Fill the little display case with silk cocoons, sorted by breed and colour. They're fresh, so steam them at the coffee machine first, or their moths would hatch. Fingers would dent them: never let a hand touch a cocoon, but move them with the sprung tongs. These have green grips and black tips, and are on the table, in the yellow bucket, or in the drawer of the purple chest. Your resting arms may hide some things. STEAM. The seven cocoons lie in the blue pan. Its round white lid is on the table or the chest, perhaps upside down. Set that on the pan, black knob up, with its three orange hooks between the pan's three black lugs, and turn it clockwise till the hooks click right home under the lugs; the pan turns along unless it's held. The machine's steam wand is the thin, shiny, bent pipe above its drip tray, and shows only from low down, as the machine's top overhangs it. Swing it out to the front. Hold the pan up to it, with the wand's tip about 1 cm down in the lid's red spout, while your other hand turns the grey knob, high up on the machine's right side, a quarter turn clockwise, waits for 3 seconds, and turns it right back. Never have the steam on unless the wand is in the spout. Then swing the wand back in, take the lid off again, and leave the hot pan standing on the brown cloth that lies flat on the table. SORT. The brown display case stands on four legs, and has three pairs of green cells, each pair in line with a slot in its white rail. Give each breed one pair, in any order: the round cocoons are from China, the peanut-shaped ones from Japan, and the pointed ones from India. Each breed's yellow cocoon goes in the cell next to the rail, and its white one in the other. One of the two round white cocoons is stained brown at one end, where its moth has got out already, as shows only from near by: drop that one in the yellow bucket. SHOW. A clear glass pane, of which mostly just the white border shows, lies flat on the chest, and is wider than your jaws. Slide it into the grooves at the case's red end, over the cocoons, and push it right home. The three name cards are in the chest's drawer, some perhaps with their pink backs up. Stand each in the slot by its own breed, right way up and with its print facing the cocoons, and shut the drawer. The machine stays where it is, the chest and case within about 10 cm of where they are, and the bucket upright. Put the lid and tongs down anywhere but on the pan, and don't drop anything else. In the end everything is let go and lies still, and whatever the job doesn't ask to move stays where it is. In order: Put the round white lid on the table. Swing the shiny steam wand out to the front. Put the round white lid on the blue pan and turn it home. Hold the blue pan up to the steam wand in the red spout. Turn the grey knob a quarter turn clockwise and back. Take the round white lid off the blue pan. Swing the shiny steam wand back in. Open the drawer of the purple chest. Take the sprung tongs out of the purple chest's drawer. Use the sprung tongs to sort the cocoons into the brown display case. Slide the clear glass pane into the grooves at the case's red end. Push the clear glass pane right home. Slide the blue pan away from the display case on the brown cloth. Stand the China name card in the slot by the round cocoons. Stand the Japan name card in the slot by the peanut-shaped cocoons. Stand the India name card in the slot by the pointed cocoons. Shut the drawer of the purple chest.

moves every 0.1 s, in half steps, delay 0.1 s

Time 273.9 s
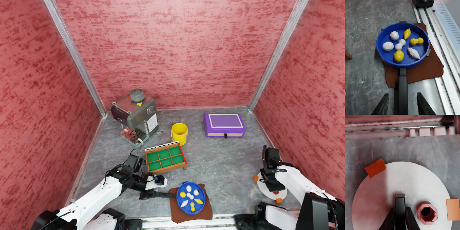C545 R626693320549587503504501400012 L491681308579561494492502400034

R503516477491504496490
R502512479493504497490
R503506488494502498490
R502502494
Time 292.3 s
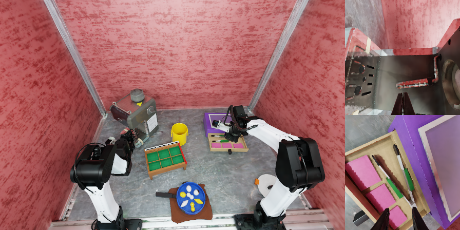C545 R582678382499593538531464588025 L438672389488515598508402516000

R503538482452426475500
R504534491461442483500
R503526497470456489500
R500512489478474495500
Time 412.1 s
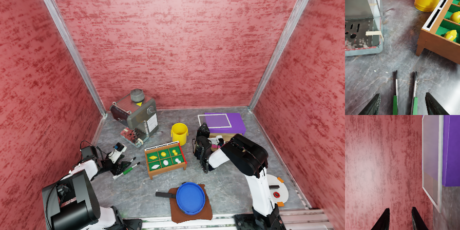C545 R549668394530500595500600500025 L439683349553562557573501431055

R508574497496504500500
R509568499496504500500
R510550498
R511538496
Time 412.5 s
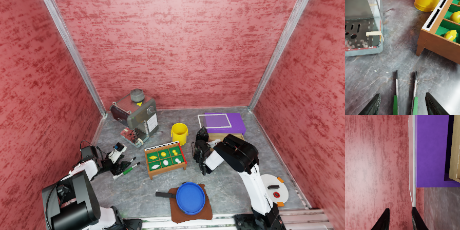C545 R549675394530501595501600499025 L439683349553562557573501431055

R511526496
R511524496
R511526496
R511528496
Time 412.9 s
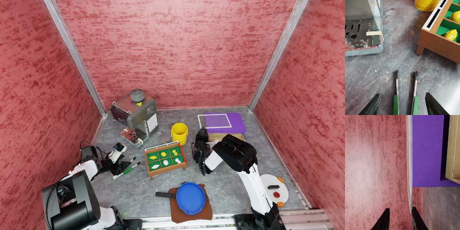C545 R549676394530501595500600499025 L439683349553563557573501431055

R511526496
R509516495
R506506496
R503502497
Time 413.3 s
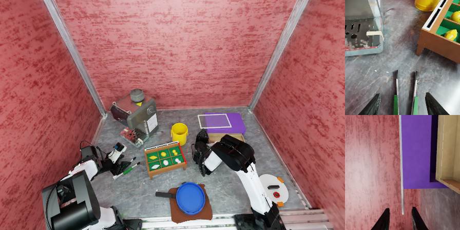C545 R549679394531502595500600498025 L439683349553563557573501431055

R503504497
R503504497
R501504498
R501504498
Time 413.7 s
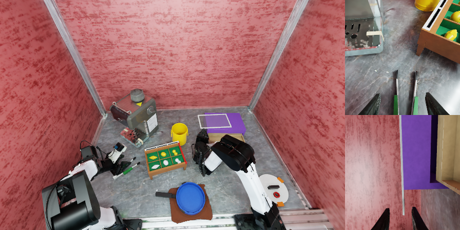C545 R550679394532502595500600498025 L439683349553563557573501431055

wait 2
R495504517499498497500
R491506531497496497500
R488506534
R492502538
R498502536
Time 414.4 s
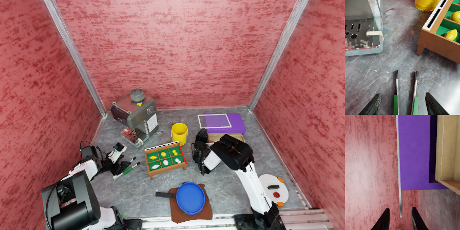C545 R549680397532502595500600498025 L439683349553563557573501431055

R498504536
R496504529
R498502525499498497500
R499500523
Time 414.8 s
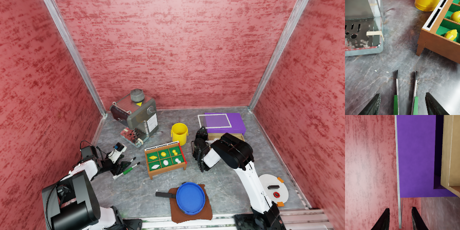C545 R550680400532502595500600498025 L439683349553563557573501431055

R502498525
R503496528
R502496525501498498500
R498498519
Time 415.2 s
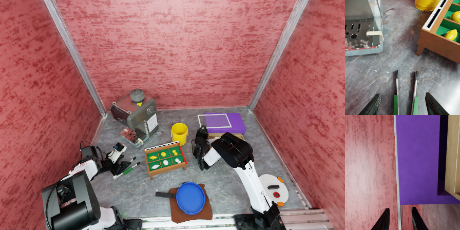C545 R551680403532501595499600499025 L439683349553563557573501431055

R494500513
R493498510
R493496510
R493496510
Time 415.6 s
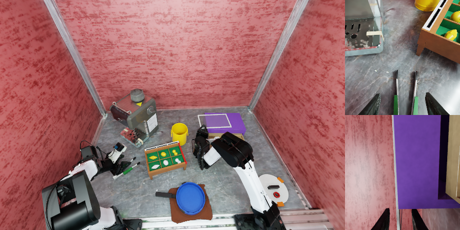C545 R551680403532501595499600499025 L439683349553563557573501431055

R496498509
R499500506
R501504503
hold
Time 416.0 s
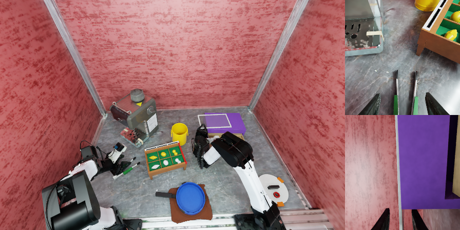C545 R550679404531501595500600499025 L439683349553563557573501431055

hold
hold
hold
hold
R500498500500502500475 L510474522522510501475
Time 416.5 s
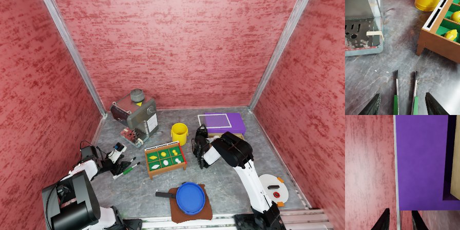C545 R550680404531501595501600498025 L439683349553563557573501431055

R500496500500502500475 L519446543542520503475
R500496500500502500491 L541410557567532505486
L558384562583544505500
L578376547588552507500
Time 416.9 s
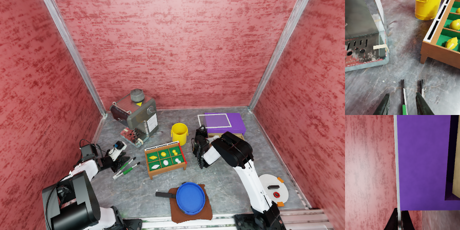C545 R550680405531501595501600499003 L442675356557551565566519427031

L587382531586556508500
R501482498496500498497 L598400510585558510500
R501468498493500495497 L607416494582560511500
R499446497495500496497 L613436475580560512500
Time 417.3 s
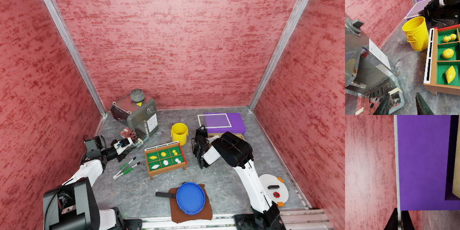C545 R550679405531502595502600497003 L455659360573528563543553427031

R502426496 L614446462577560513500
R495402496506492502497 L612452448580560512500
R488386497511484505497 L610456436580560512500
R466382488512454503497 L605462423579558508500
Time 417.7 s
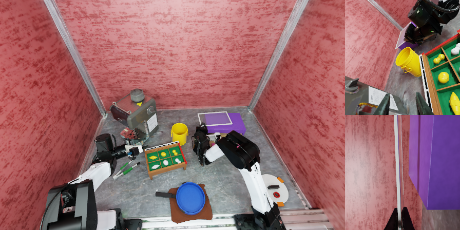C545 R549671405529504596504600494003 L473653355588513545518579441031

R446386479511426500497 L601466413580558506500
R436400462509410499497 L592472402579556503500
R424406450511404500497 L586474396578556501500
R415418429512404503497 L574484393571552498500
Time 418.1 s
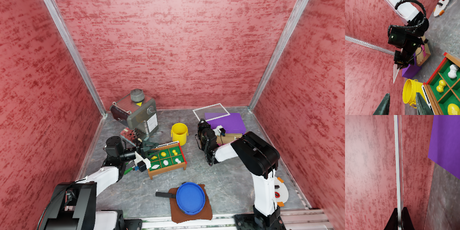C545 R544660401495506600506600495003 L489648342598503520502596472031

R409424413513402506497 L565490393563550496500
R415428394512402507497 L546502413545538497500
R421426379513404510497 L534508432528528497500
R433424362512404512497 L517512460513516499500
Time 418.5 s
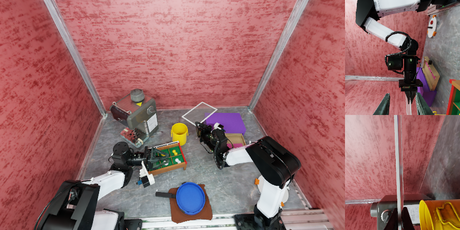C545 R533657388452509587507600494003 L499646328600499497501600498031

R438424349514404513497 L508512475504508500500
R451432335512404512497 L503514488
R461438327512404512497 L504514491
R478446319510406511497 L504514491
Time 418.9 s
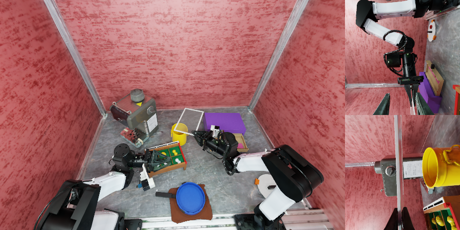C545 R527653366419508558506600494003 L499645327600499495501600502031

R490452315510406511497 L504514491
R502458329511418509497 L503514493
R510462345512428507497 L502510496
R513466384512448507497 L500506500
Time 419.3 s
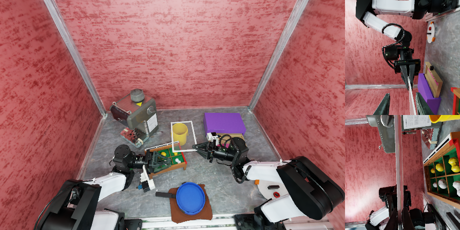C545 R526651345404506526505600494003 L499647325600499493501600501031

R514468417512464507497
R511474450513480506497
R508476471513488506497
R507474483513494506497
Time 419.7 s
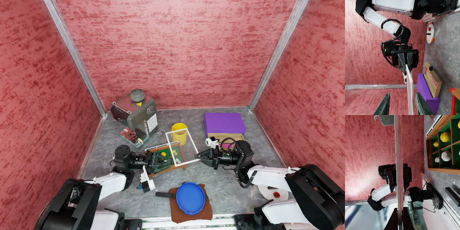C545 R527650334401505509505600494003 L499647325600499493501600501031

R506476487513496506497
R505476489515498506497
R505474489515498506497
R506476492515498506497
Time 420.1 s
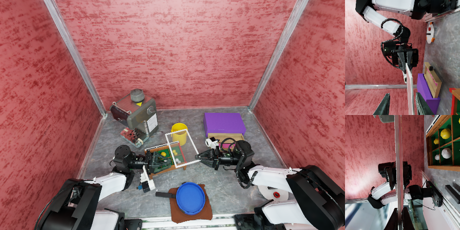C545 R527649333400505508505600495003 L499647325600499493501600501031

R504480495511498505497
R501488498507500503497
R501494498
R500498500
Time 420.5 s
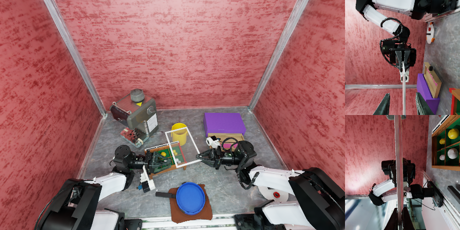C545 R528647332400502507502600500003 L499647325600499493501600500031

hold
hold
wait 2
L514500504500498500500
L525498507503496499500
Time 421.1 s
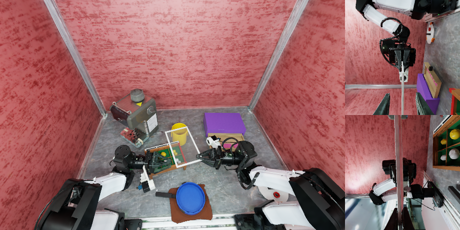C545 R528646332400502507502600501003 L500647325600499493501600500031

L534498508
L536496513505494498500
L523494517505494498500
L523490517507494499500
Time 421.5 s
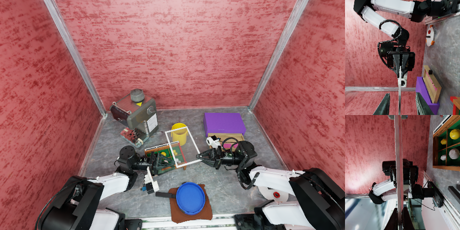C545 R528646332400502507502600501003 L505649324600500492500600498031

L523486517510494498500
L524484515510496498500
L520488515508496497500
L515488515507496499500
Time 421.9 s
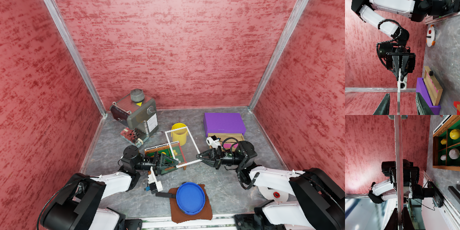C545 R528646332400502507502600501003 L508649324600499492500600499031

L517488512508498497500
L520484509508500497500
L520486509508500497500
L514486508508498497500
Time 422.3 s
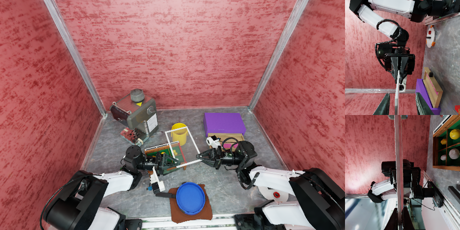C545 R528646332400502507502600501003 L510649324600500491500600498031

L509484510508496497500
L506484511508496497500
L504484511508496497500
L504484511508498497500
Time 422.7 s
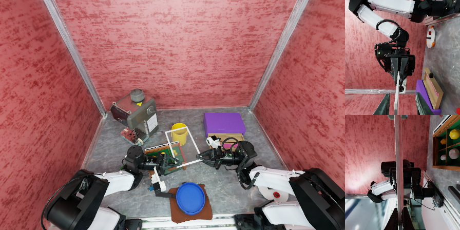C545 R528647332400502507502600500003 L510649324600500491500600498031

L504484511508498497500
L503486508508498497500
L502492505505498498500
L501498503
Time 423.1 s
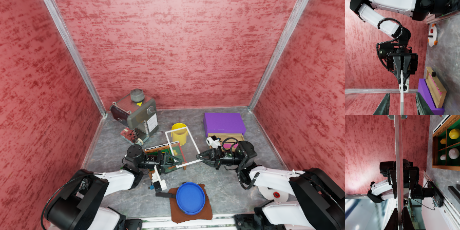C545 R528647332400502507502600500003 L511647325600499492501600501031

hold
hold
L500500500502500501470
L500500500500500500470
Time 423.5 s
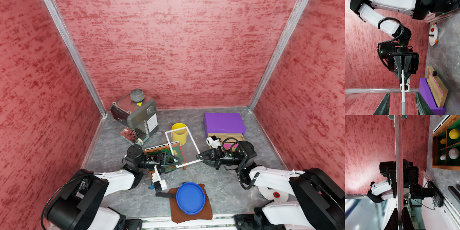C545 R528647332400502507502600500003 L511647325600498492502600502012

L500500500499500502488
hold
hold
hold
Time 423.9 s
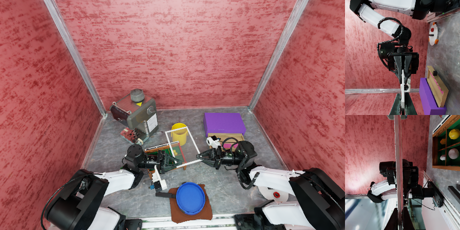C545 R528647332400502507502600500003 L511647325600499492502600502003

hold
hold
hold
hold
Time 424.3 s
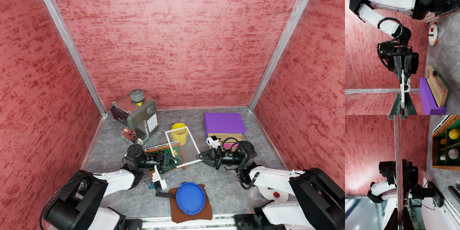C545 R528647332400502507502600500003 L511647325600499492501600502003

hold
hold
R500500500500500500527
R500500500502500501527
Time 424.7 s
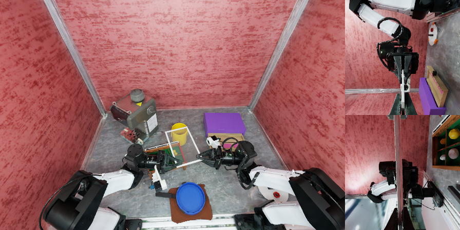C545 R528647332400502507502600500010 L511647325600499492501600501003

R500500500500500500519
L500494500
R530502491498496499500 L500492500506500496498
R562504483498490499500 L500492500506500496498
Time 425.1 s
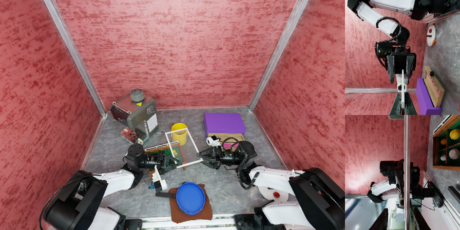C545 R529647332400502507502600501029 L511648325600500492500600499003

R579498495501500498500 L500494500506500496498
R576490505503508497500
R552466531517524490500
R538456560528542481500 L500506500
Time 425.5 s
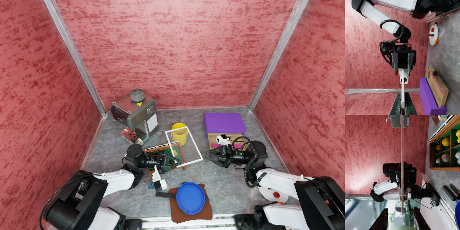C545 R541645335401502514503600505029 L511647325600498492502600502003

R524440567537548470500 L517506538497482501498
R523436569542552464500 L534508578497462501498
R523440558542552453500 L560508624497442501498
R523446549543552446500 L578504658500430500498
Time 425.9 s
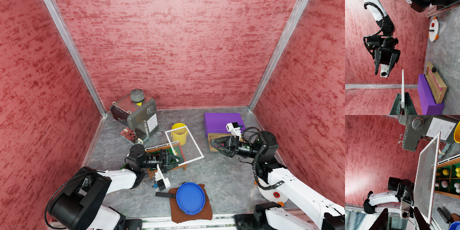C545 R544628344408506538519593531029 L516649332600499503501600499003

R516462529539540439500 L585502667503424499498
R514478513537532433500 L585506663503422499498
R516498498533524429500 L576506643503424499498
R516508489529520428500 L568506630504428500498
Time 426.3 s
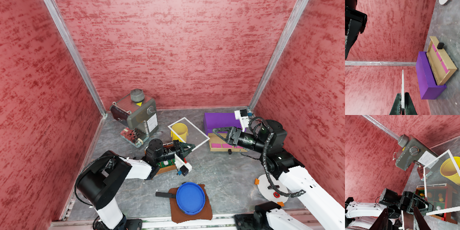C545 R544618346419518555548574547029 L532653353594501535500600497003

R515510480529514428500 L560504615504430500498
R515506476529510428500 L555504606504430500498
R516512474526506430500 L550502591504428502498
R514516471522502433500 L548504581504426502498
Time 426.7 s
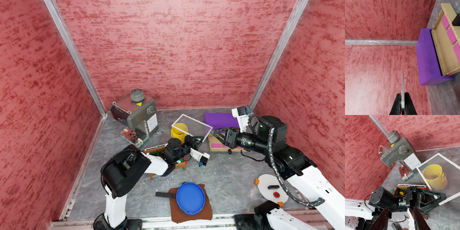C545 R543617343429533562569546555029 L544657367579502561499600497003

R516528472516498437500 L545502563504426502498
R516534474513494440500 L541504550504426502498
R517538477509492443500 L532506531503428503498
R513538475508492447500 L525506517501430503498
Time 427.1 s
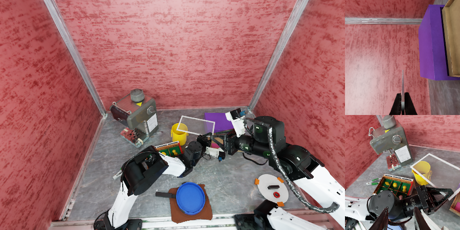C545 R543620339437547562576521562029 L555659372556501583500600499003

R508542475503490453500 L517508501501434503498
R505546478498490458500 L513512490501436503498
R505554483493492465500 L506518481501440503498
R504558485490492467500 L503522473500444504498
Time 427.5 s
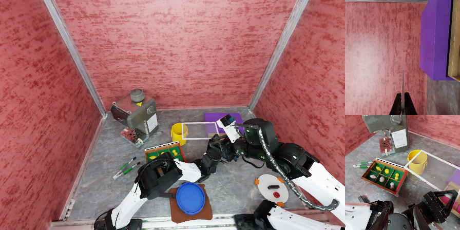C545 R542628336444560558574504567029 L562660369531500595501600500003

R506562487487492470500 L504522469500452504498
R506568487485492470500 L509520465499460502498
R504576485483492469500 L509520473499472502498
R503580482483492469500 L510524482498482504498
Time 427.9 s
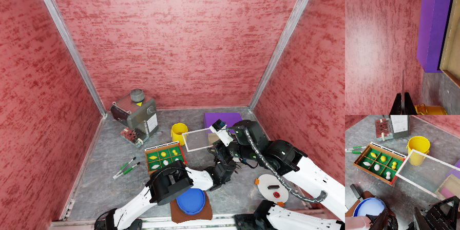C545 R541636335451570552571498570029 L565664363513499599502600501003

R505576483482492471500 L504528495500488504498
R504572485482494475500 L501532503500492504498
R506548485488496482500 L499536506
R506530485492498488500 L501534507
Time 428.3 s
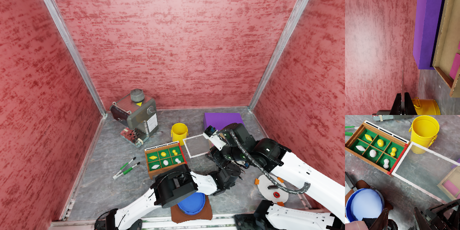C545 R541646334457579545568496573029 L566669361509499600501600501003

R507514488494498493500 L502534505
R509512489496500494500 L504534506
R509512489495500496500 L504534506
R509512489493500495500 L504536506501500503498
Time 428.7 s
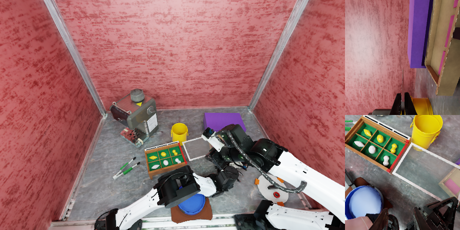C545 R541647334458579544568495573029 L566676361509500600500600500003

R507510490495500496500 L504522506
R506506492 L504508506
R502504494 L506496507
L506494507
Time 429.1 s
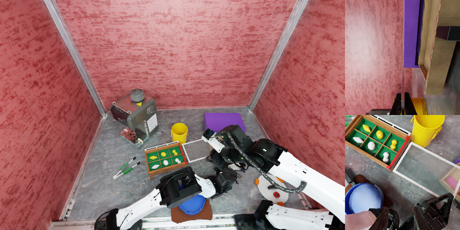C545 R541648333460581543568495574029 L565679361509500600500600500003

L506494507
L504498506
L500504504
L500506504
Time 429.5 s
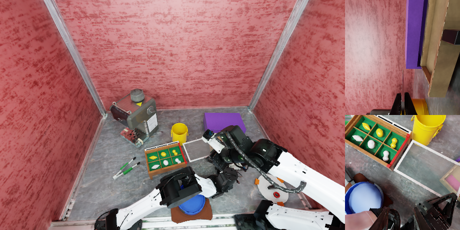C545 R542648333460581542567495574029 L566678361509499600500600501003

L498506504
hold
hold
hold
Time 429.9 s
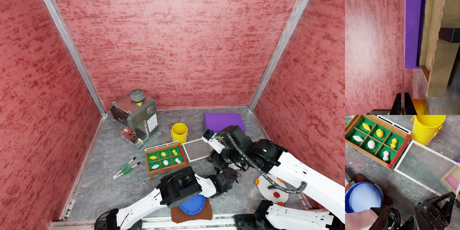C545 R542648333460581543567495574029 L566679362508499600499600501003

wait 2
L493500497
L487500494502502501498
L482502492504502502498
L483500493
L491492496
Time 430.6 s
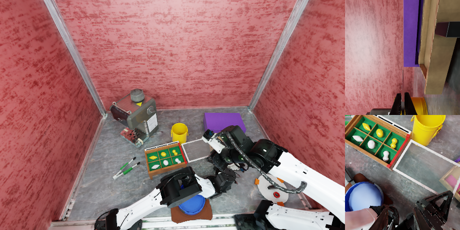C545 R542648333460581543567495574029 L564680361508499600498600501003

L496488498
L493490497
L489490495
L485492494
